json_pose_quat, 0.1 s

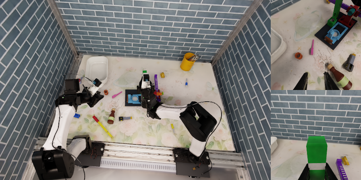R 401 -3 197, 99 10 -7, 10 -99 4, 24. L 270 252 183, 55 -50 -67, -67 -74 0, 30. Camera -107 35 911, 51 2 -86, 7 -100 2
{"right": {"position": [0.401, -0.003, 0.197], "rotation": [0.019, -0.728, -0.051, -0.683], "gripper": 0.024}, "left": {"position": [0.270, 0.252, 0.183], "rotation": [0.145, 0.853, -0.331, 0.376], "gripper": 0.030}}

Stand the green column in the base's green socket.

{"right": {"position": [0.397, -0.002, 0.207], "rotation": [0.037, -0.703, -0.022, -0.710], "gripper": 0.013}}
